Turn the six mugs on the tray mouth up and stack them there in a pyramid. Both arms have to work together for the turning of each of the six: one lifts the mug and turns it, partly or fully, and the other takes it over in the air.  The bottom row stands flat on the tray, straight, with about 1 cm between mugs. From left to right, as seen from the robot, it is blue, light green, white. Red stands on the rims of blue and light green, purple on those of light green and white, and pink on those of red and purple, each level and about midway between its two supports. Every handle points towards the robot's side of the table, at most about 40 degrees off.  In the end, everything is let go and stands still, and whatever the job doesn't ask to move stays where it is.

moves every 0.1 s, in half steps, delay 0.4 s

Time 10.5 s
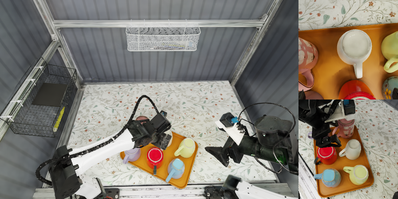C551 R560633311439562550563499578097 L515682337526586543586499450097

L518516509496508501500
L513506506498506499500
L513504506499506498500
L512506508496506499500
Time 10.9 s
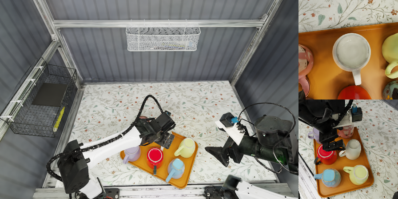C551 R560633311439562550563499578097 L519685339525588541585500448097

L514510508496506499500
L514514510496506501500
L509510505
L508504502
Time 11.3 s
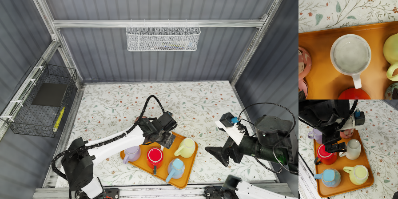C551 R560633311439562550563499578097 L520687340524589539585501447097

L508498502
L506498502
L506498502
L506498502
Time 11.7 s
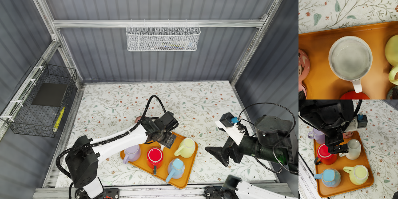C551 R560633311439562550563499578097 L521690341522590538585502447097

L506498500
L506498500
hold
hold
hold
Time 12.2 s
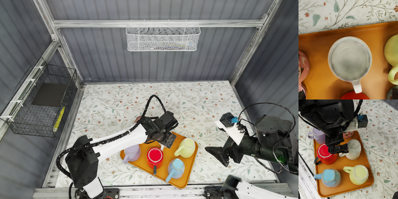C551 R560633311439562550563499578097 L521690341523590538584501446097

hold
hold
hold
L507510510502498499500
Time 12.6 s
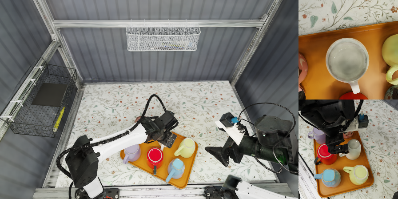C551 R560633311439562550563499578097 L522689341524590537583500445097

L515522521504498495500
L522542531504498495500
L520556533
L513552520
L507552512
L505544510
L504544509
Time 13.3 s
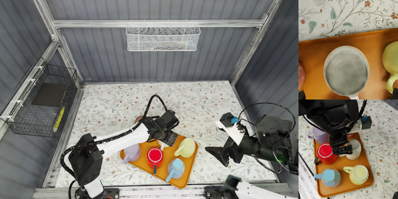C551 R560633311439562550563499578097 L525692345526588539584499446097

L501538504
L498534501499502504500
L496530499
L496532499
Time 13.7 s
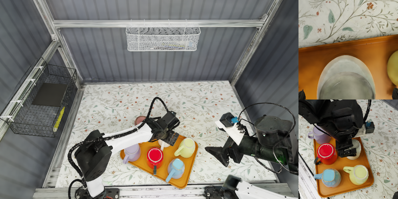C551 R560633311439562550563499578097 L527698348527588539584499446097

L492536500496500505500
L490532497496500505500
L488532497494500505500
L489530495494500505500
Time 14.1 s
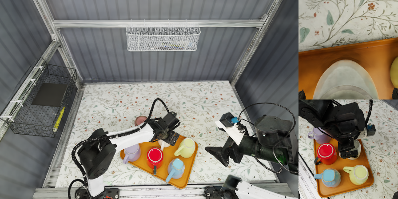C551 R560633311439562550563499578097 L528702349527588540584499445097

L490528493496500505500
L490526493496500505500
L490522491
L490520491
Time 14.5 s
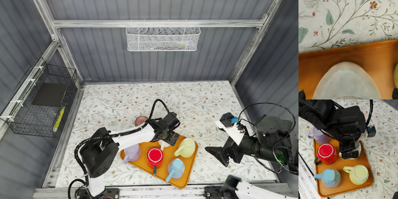C551 R560633311439562550563499578097 L528704350527588539584499445097

L490520491
L488520490496500505500
L490516491
L493510494
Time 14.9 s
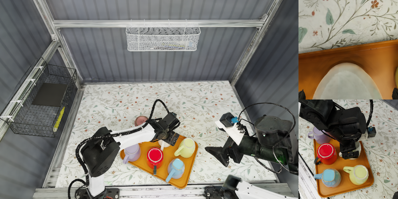C551 R560633311439562550563499578097 L528705350526588539584499445097

L497504497
hold
hold
hold
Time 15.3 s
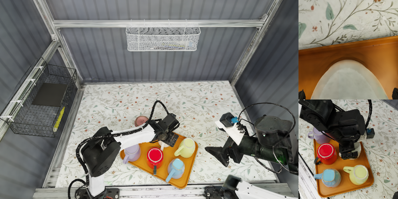C551 R560633311439562550563499578097 L527707350525589538584499445097

L498500499500500500460
L498500499500500500460
L499500498500500500460
L498500499500500500460
L498500499500500500460
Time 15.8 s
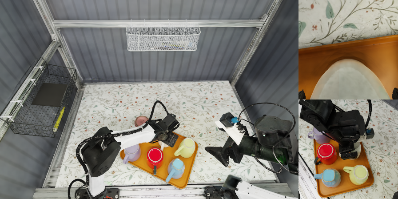C551 R560633311439562550563499578097 L527707349525589538584500445088

L498500499500500500460
R495498503498500506500 L504472507502500499490
R488496505499500510500 L510444515506500495490
R489496503499500510500 L510444515506500495490
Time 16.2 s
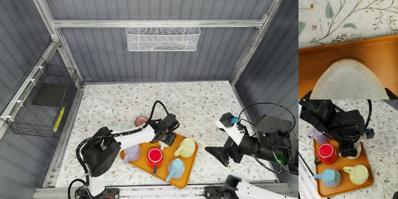C551 R560633311439562550563499578097 L527707349525589537584500445077

R488494507497502516500 L518422524509500492490
R488492513496504522500 L527402531510498488490
R486494519494508529500 L536388533511498478490
R481494522492506535500 L539388532509496467490
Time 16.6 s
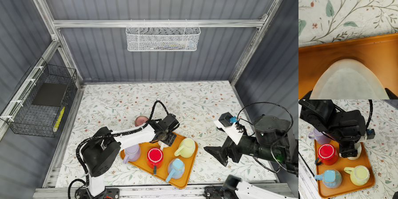C551 R559633311439562549562500578097 L526707349524590536584500445077

R477494520490506541500 L533398524503496459490
R477490522492506543500 L532396518501494452490
R473488521491504545500 L537374517503492440490
R473486521491504545500 L541358516504492430490
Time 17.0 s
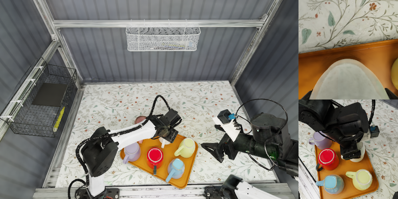C551 R558635314437559550565505575097 L528700351524590537583500445077

R474486524491504545500 L539350516506492423490
R476486524491504545500 L535354514504492422490
R478484525493504546500 L533358514502492421490
R478482525493504546500 L533356514503494420490
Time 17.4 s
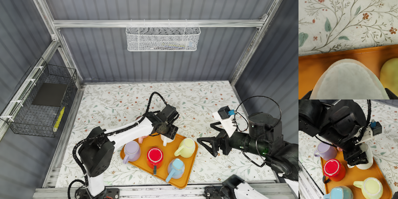C551 R556638319431552551568521570097 L529696352533588533584489447077

R478482527493502546500 L532354513505496418490
R480480527493502546500 L528348512507496419490
R481482530493500546500 L523346513508496417490
R481480528495500546500 L521344512509498417490
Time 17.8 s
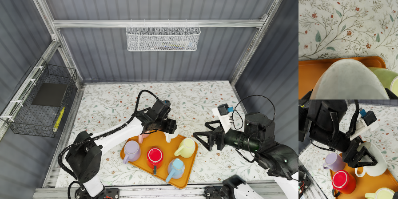C551 R553641324424541551565541564097 L530684353554577534581462455077

R483480530495498544500 L513348512509498417490
R483478530495496544500 L509350513509498419490
R484478533496496543500 L505352512511498420490
R484484535495494540500 L501352511511498420490
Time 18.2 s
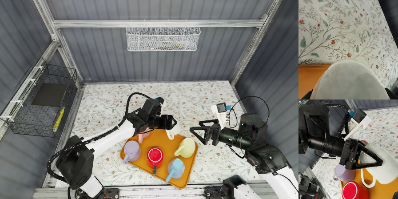C551 R550644330419529550557557559097 L530678354571562534571439464077

R484486533495492538500 L497352510513498418490
R484484533496492536500 L491350508513498418490
R487484532498492535500 L487350509515496421490
R492476521503494526500 L495354503521500435490
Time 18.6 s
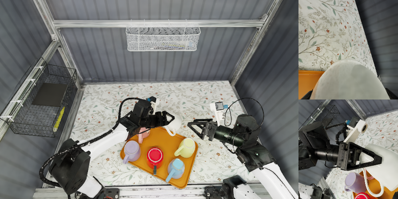C551 R547646334415518549546569555097 L528674355581547536557423473077

R494476519503494526500 L493354502522500438490
R494480521499494525500 L489360501522500438490
R491488522497492524500 L482372503518498439490
R495490517499494518500 L485384502519498449490
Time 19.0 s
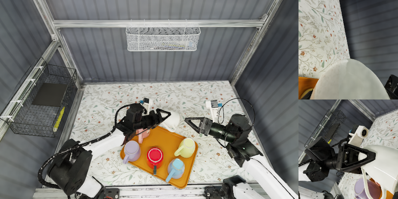C551 R544650341411507545531581550097 L525671358587526541535408485077

R498486514500496515500 L489390503518500453490
R499482512502496513500 L488398505517498455490
R498488514500496513500 L486408504516498459490
R498496514497496510500 L486412506516498461490
